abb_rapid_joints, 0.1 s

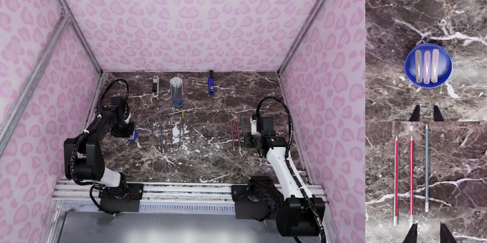R joints 2 53 35 -42 1 1, 233 -303 93, 47 0 -88, 0 -100 0, 23. L joints 0 85 56 -57 0 -1, 257 302 68, 6 0 -100, 1 -100 0, 15. Camera -163 -3 963, 49 3 -87, 2 -100 -2
T_ROB_R: MoveAbsJ [1.6,53.4,35.1,-42.2,0.6,1.3], vmax, fine, tool0;
T_ROB_R: g_MoveTo 23.4;
T_ROB_L: MoveAbsJ [0.0,84.9,55.8,-56.7,0.4,-0.5], vmax, fine, tool0;
T_ROB_L: g_MoveTo 15.5;

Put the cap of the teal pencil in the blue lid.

T_ROB_R: MoveAbsJ [1.9,53.2,36.4,-43.6,0.3,1.2], vmax, fine, tool0;
T_ROB_R: g_MoveTo 23.6;
T_ROB_L: MoveAbsJ [-0.4,83.2,55.5,-57.9,0.3,-0.7], vmax, fine, tool0;
T_ROB_L: g_MoveTo 14.0;
